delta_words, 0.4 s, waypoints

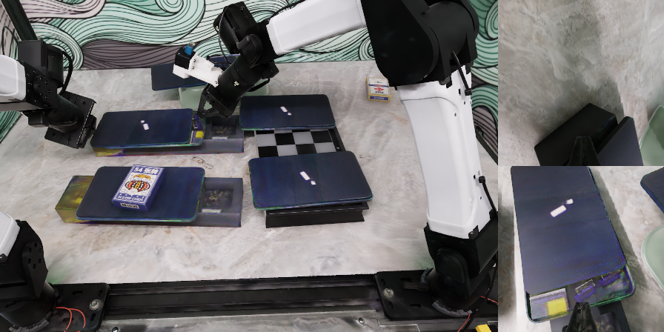R -108 422 593, -66 73 16, 24 1 97, 0. L -356 455 581, -3 79 61, 31 -57 76, 0. Camera 508, -2 70 71, 100 2 0

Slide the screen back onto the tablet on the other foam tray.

R near 1 tipaway 0 L left 4 up 1 away 6 tipaway 3 tipleft 1
